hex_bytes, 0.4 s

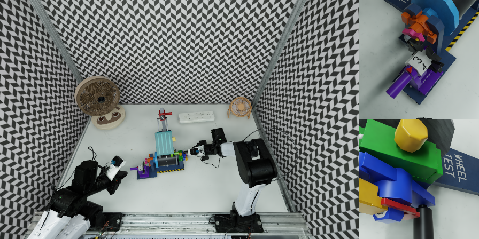R 52 814 442, -84 51 17, -12 -48 87, 14. L -253 725 284, 52 64 57, 73 0 -68, 0. Camera 871, -1 77 64, 100 1 0

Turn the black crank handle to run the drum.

93A84B72B80880380FFFF800800800800800800FFF
